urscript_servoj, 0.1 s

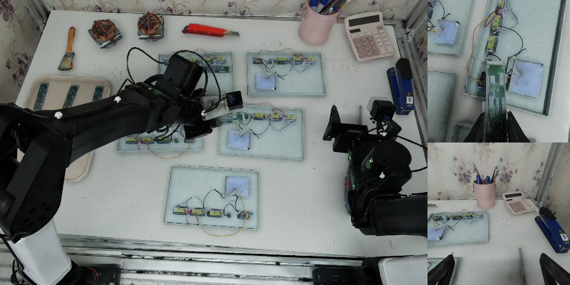R joints 2 90 9 72 10 0, 351 -312 128, 98 -12 -14, -12 -99 2, 95. L joints -34 112 72 -16 19 46, 368 0 68, 27 -54 -79, -96 -16 -22, 23. Camera 5 -5 718, 42 1 -91, 0 -100 -1
servoj([0.0269, 1.5714, 0.1579, 1.2521, 0.1733, -0.0017]) # right
rq_move(0) # right
servoj([-0.5856, 1.9589, 1.2610, -0.2813, 0.3243, 0.8040]) # left
rq_move(194) # left

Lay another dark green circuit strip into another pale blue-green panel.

servoj([-0.6479, 2.0490, 1.4148, -0.3063, 0.3740, 0.8731]) # left
rq_move(212) # left
